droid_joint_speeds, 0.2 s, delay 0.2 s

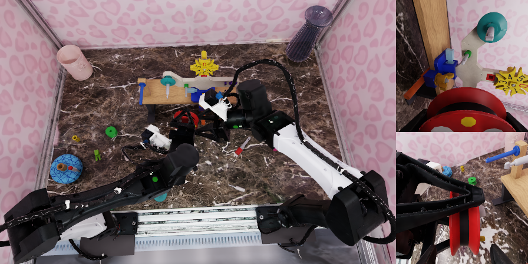R joints 27 83 57 -13 -50 -16, 272 -18 217, 7 91 -40, 94 -19 -27, 58. L joints -64 80 46 12 -52 -107, 284 22 219, 95 -17 -27, 26 -5 96, 75. Camera 5 -2 879, 34 -1 -94, -4 -100 0

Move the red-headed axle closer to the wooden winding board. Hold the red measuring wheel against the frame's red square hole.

[0.00, 0.00, 0.00, -0.01, 0.00, 0.00, 0.37, 0.00, 0.00, 0.00, 0.00, 0.00, 0.00, 0.33]
